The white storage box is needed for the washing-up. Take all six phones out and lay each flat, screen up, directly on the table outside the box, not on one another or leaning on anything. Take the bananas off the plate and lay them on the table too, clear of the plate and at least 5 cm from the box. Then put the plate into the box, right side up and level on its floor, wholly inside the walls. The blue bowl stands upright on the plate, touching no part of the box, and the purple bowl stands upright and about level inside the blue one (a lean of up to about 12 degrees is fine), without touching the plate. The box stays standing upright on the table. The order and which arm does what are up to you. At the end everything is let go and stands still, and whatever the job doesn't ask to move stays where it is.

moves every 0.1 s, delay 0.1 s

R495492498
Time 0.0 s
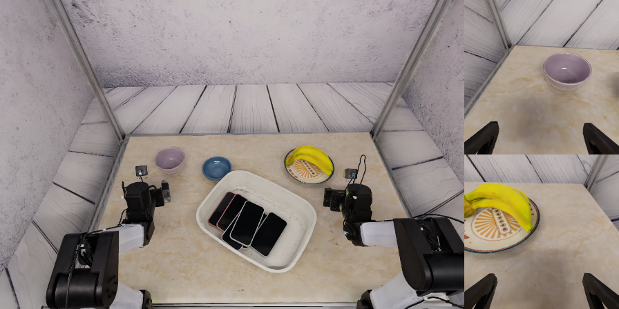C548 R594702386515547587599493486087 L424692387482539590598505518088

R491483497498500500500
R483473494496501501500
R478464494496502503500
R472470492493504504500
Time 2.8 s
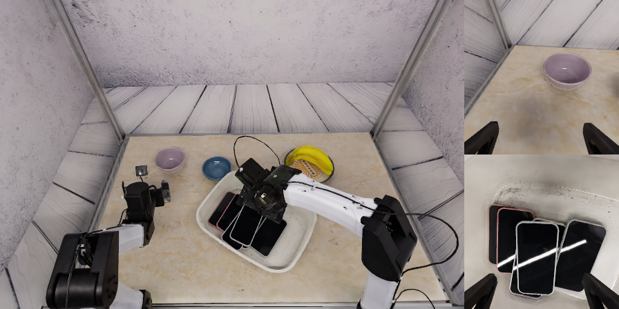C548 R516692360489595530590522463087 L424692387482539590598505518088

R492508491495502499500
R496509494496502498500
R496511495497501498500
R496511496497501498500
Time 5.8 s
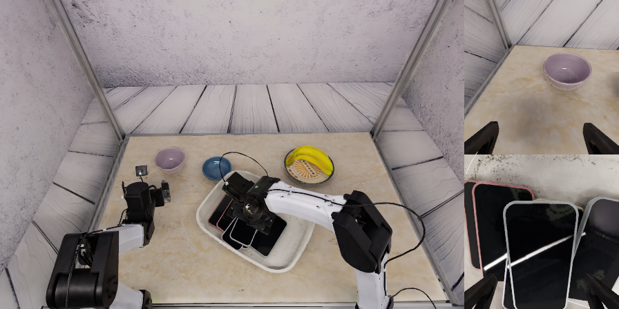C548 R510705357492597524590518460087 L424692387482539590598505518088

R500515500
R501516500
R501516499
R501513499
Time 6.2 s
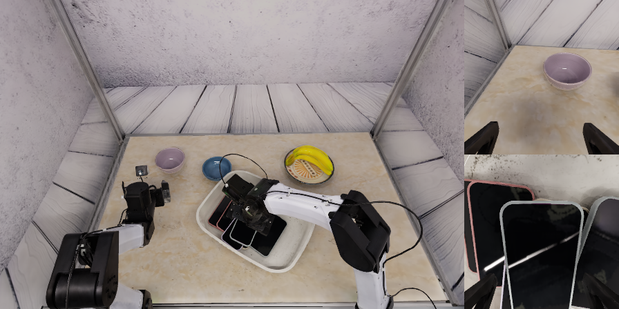C548 R510708358491597525590518460087 L424692387482539590598505518088

R502510499
R502508500
R502507499
R502507499
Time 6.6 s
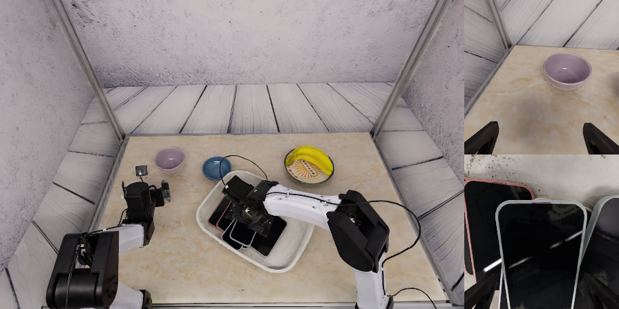C548 R510709358491596525590519460087 L424692387482539590598505518088

R503507499
R503507498
R503506499
R501503500
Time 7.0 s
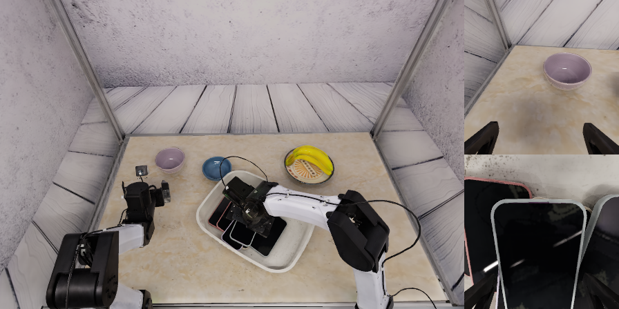C548 R511710357491597525590518460087 L424692387482539590598505518088

hold
hold
hold
hold
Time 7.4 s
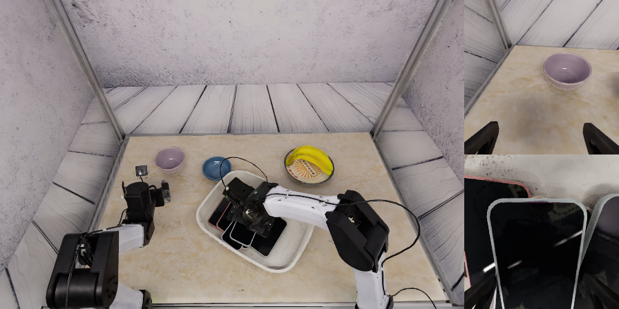C548 R510711357491596525590518460087 L424692387482539590598505518088

R501500500500499500472
R501500500500499500472
R501500500500499500485
R501500499500500500487
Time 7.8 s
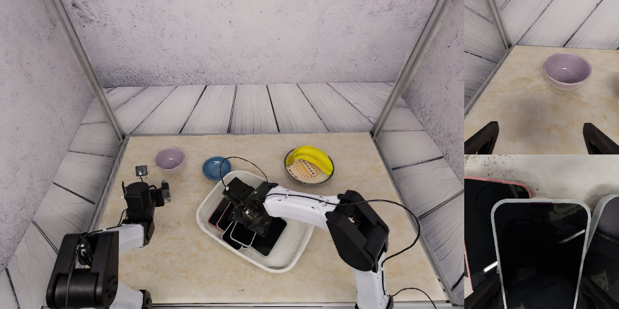C548 R510711357491596525590519460074 L424692387482539590598505518088

R501500499500499500487
R501500499500499500487
R500489500501500501490
R499479501502499502490
R506467503502500502490
R512455506503500503490
R520447509504501504490
R525442514505502505490
R529445516505503505490
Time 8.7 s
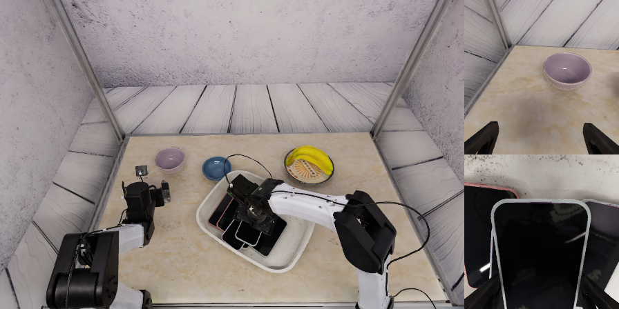C548 R518702359493597525589517458074 L424692387482539590598505518088

R532453514504503504490
R534459512503503503490
R535463511503503502490
R537467510502503502490
